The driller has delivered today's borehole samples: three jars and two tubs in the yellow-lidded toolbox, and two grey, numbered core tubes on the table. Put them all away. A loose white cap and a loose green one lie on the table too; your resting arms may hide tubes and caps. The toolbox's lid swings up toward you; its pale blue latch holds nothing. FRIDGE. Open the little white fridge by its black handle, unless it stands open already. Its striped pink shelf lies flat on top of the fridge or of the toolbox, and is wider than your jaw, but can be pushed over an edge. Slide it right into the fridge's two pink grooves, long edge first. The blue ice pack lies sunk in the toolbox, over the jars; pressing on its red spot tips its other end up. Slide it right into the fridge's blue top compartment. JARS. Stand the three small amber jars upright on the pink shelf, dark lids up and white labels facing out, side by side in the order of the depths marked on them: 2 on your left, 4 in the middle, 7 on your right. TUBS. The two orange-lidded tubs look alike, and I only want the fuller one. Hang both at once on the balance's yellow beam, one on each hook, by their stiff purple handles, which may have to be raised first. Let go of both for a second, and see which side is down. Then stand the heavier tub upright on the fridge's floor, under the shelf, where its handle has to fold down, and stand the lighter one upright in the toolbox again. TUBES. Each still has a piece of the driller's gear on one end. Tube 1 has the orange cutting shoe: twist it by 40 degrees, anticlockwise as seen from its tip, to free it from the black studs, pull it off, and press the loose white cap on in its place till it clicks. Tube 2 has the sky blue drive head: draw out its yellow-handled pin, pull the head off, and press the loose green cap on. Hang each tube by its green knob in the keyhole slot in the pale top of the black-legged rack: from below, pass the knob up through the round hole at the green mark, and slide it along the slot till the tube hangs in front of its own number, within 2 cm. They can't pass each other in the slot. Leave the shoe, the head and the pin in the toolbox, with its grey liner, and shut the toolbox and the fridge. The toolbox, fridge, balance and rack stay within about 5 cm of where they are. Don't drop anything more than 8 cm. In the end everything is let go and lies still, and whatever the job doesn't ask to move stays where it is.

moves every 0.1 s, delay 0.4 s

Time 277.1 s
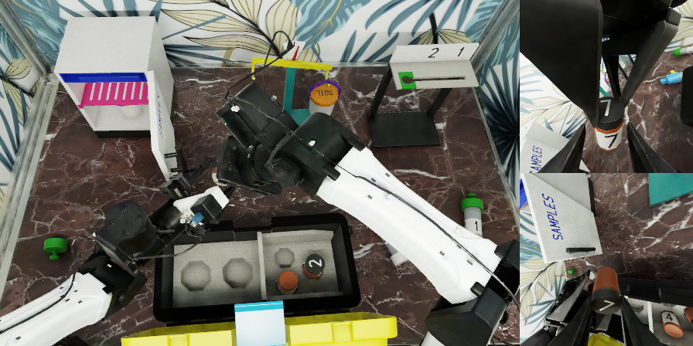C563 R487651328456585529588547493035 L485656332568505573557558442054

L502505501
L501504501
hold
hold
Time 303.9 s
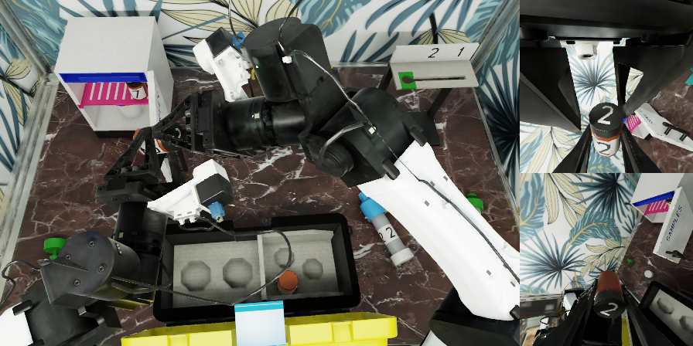C563 R471606320410542513543583535047 L467609322506492600542590504037

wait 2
R501503500
R501504500 L494505492501504497490
R500503500 L488509483502507493490
R500503500 L480513495502506488490
L477512511501503485490
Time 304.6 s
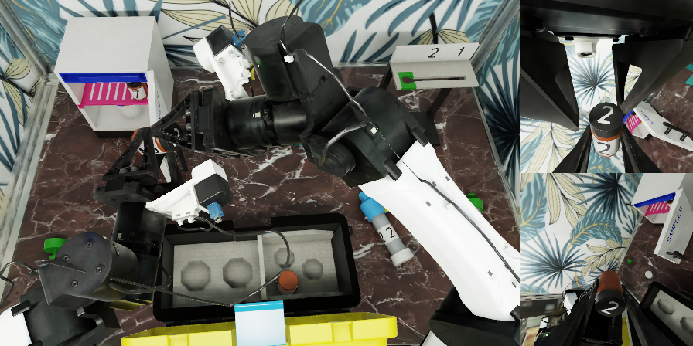C563 R471606320410541513543583536047 L467609321506492599543590505037

L478515526499501483490
L490513520499503488490
R508498498500501500500 L494517519498505487490
R516495496501502500500 L493518521498505485490
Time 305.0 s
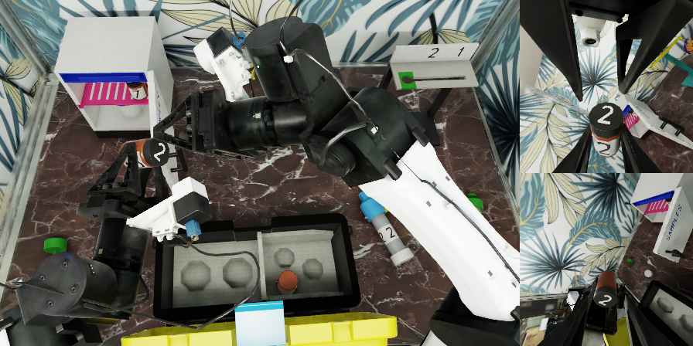C563 R471606320410542512544583535047 L460612319508490599549587505037

R524492494501503500500 L485522527498502483490
R529501489501504496500 L483524528498502482490
R532511486501505492500 L486525527498502481490
R530524484500505488500 L487524525499502480490
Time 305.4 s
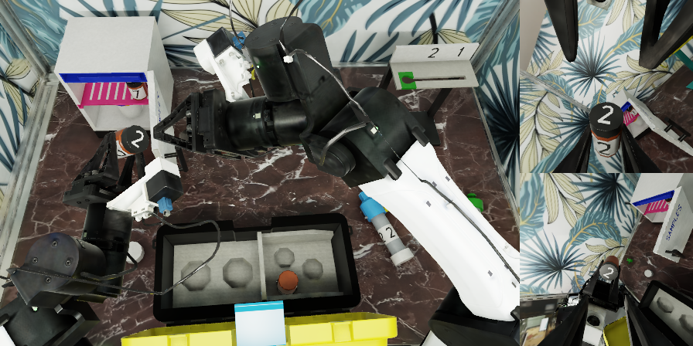C563 R471607319410542512544583535047 L453617326504490599560580506037

R527533486499506485500 L488523525499502480490
R525538488498506483500 L486522525500501479490
R523539486498506483500 L485521525501500480490
R523538484499505483500 L485522526501499480490
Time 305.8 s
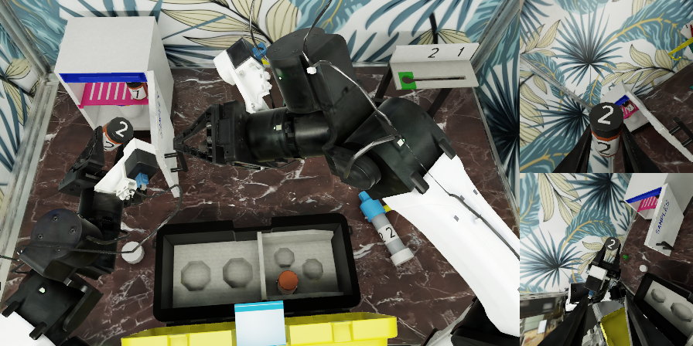C563 R479608316413546514548581533047 L444627335498495600571570506037

R524537483499505483500 L484522526502499480490
R525535484499505483500 L483521527502498480490
R519524489500504488500 L490510518503499485490
R520525489500504487500 L490509519504499485490
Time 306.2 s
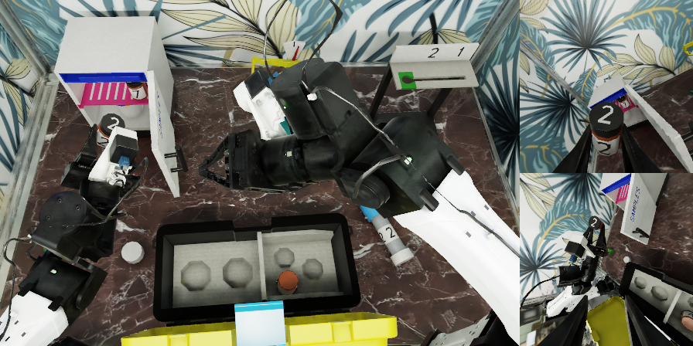C563 R485620312422561516562573527047 L438637343493499600582556506037

R521528488500504486500 L488511521504498484490
R524534485499505484500 L481521527502496483490
R520525489499504488500 L487515519502498487490
R520525489499505488500 L487511519503498487490
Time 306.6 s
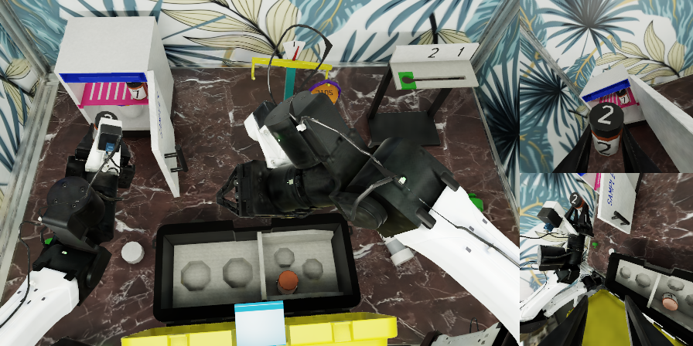C563 R490631308432572516573564524047 L432646350489503599590543509037

R521527489499506487500 L486508522505497486490
R525534485498506484500 L481517528503495484490
R520524489499506488500 L487510523503497488490
R522525489499506487500 L487504524505497487490
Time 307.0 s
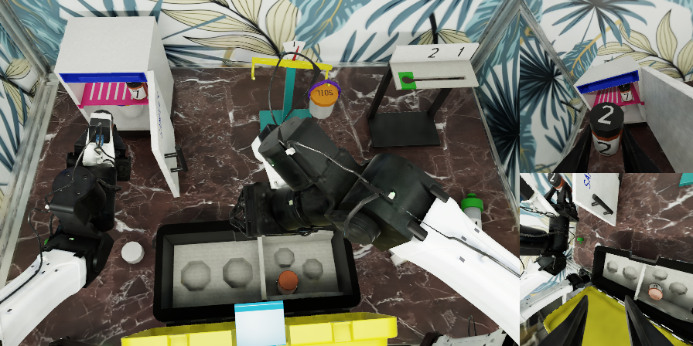C563 R495640304443580516582554522047 L427655356485507599595530512037

R523528488499507486500 L485502527507497486490
R527534485498507484500 L482509532505496485490
R528538484498507482500 L484509532504496489490
R528536486498508482500 L489502530504498493490
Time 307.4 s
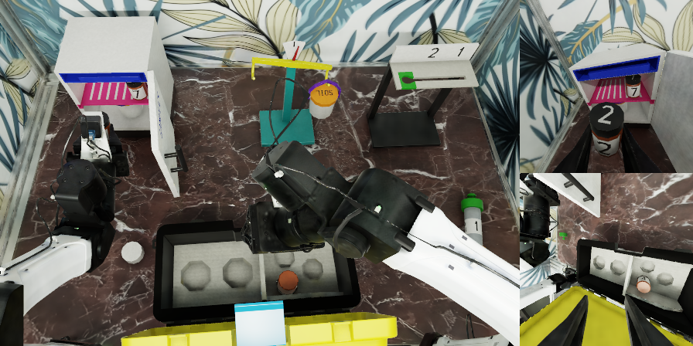C563 R499649301454587516588543519047 L422664362481512598597519517037

R527533487499507483500 L493494528505498496490
R523524491500507487500 L494492522505499498490
R519522494500506490500 L496494514503499499490
R515520496501505493500 L496496508
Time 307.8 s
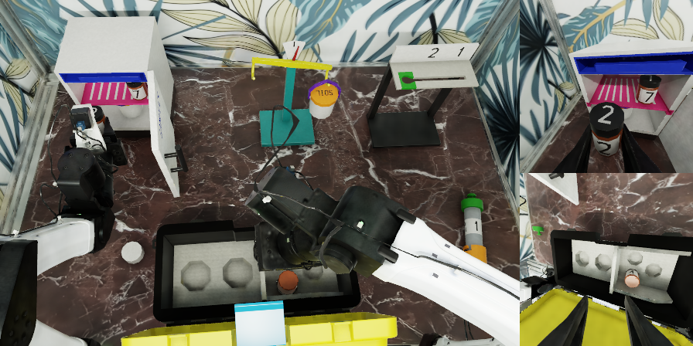C563 R505659296468594514594530515047 L417670370478513597597507522037

R513519497501504494500 L497496506
R510515498502503496500 L497496506
R507511499503503497500 L497496506
R506509499503503498500 L497498505
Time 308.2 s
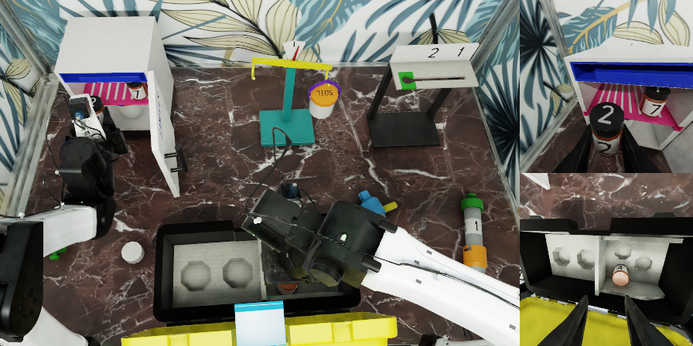C563 R509668293479597512597519511047 L416669375477511597597503523037

R506508499502503498500 L498500503
R507508500502503498500
R507508500502503498500
R507507500502503498500
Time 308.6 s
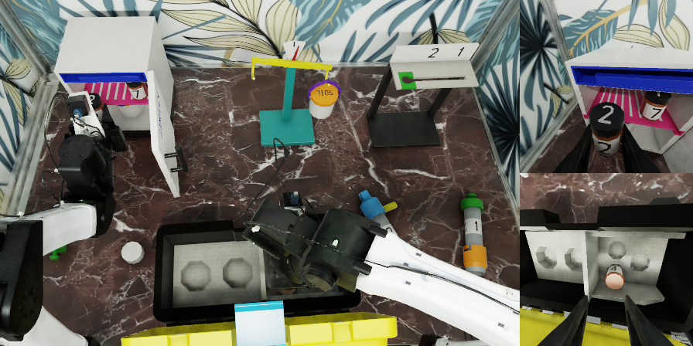C563 R511673292484598512598515510047 L415668376477510597597503523037

R507504500503503498500
R506501500503503498500
R506500500502502498500
R507500500502502498500
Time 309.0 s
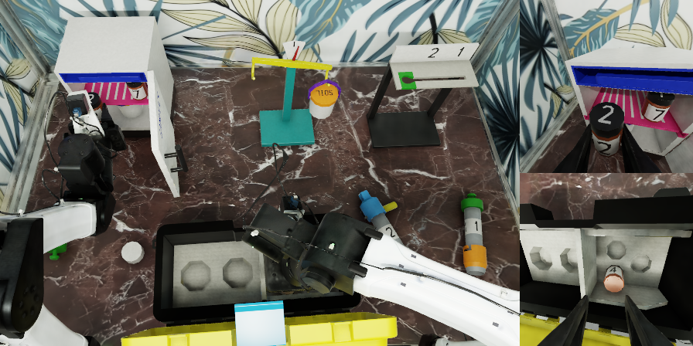C563 R511676292484598511598515510047 L415668376476510597597503524037

R507500500502502498500
R506500499502502498500
R505500499
R504501499
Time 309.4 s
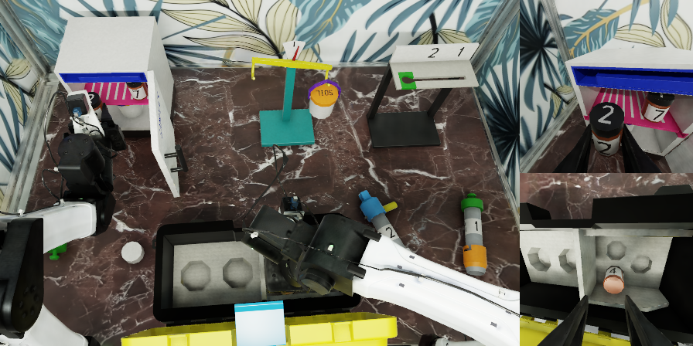C563 R511676292485598512599514509047 L415668376476510597597503523037

R503501499
R502501499
hold
hold
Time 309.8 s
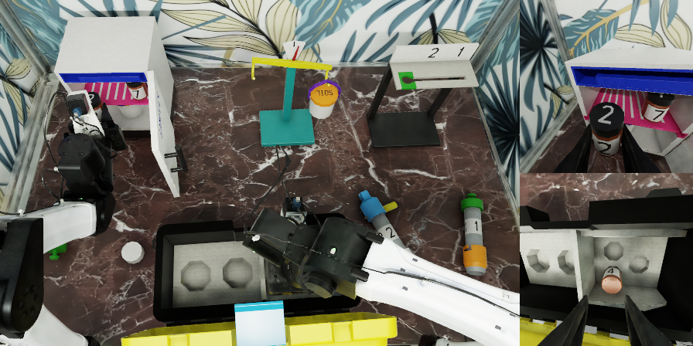C563 R512676292485598514599514508047 L415668376476510597597503523037

hold
hold
hold
R499510501498500497500 L498498502501500500490
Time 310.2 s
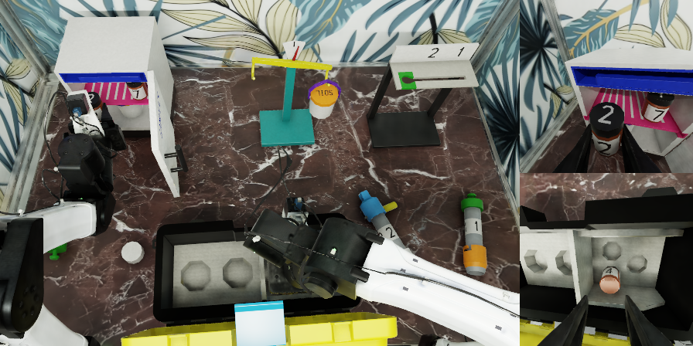C563 R513676292486598515599513508047 L415668376476510597597503523037

R499520501496500493500 L496497504
R499519501496500493500 L496497503
R500515501496500495500 L497498501
R500511501497500497500 L498500505501499500490
R500512501497500496500 L497501511
R500516501496500495500 L496501515
R500520501496500494500 L495501516501498500490
